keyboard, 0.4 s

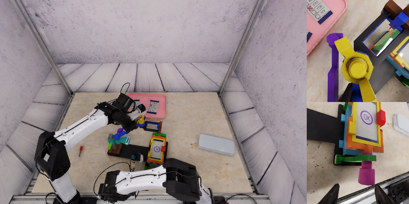R -33 783 239, 43 73 53, 90 -42 -14, 51. L -100 730 474, 39 89 25, 59 -3 -81, 12. Camera 892, 0 75 66, 100 0 0

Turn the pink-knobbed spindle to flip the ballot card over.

R> w1 L> a1 x2
